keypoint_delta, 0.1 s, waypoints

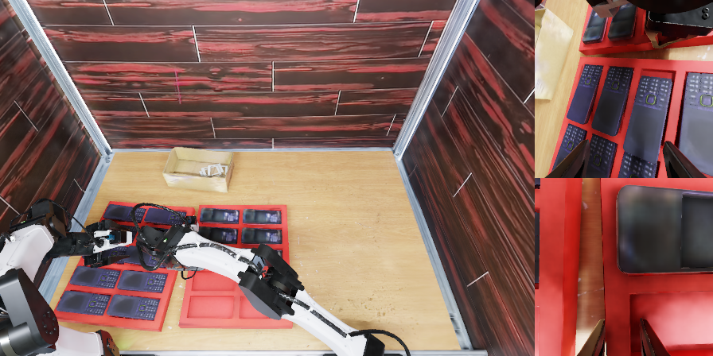R -225 851 387, 1 93 37, 100 -1 -2, 28. L -400 757 390, 56 73 38, 13 38 -92, 64. Camera 879, -1 77 63, 100 1 0

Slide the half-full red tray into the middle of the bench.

R500469501509501500500500499 L501500500500501497499497505
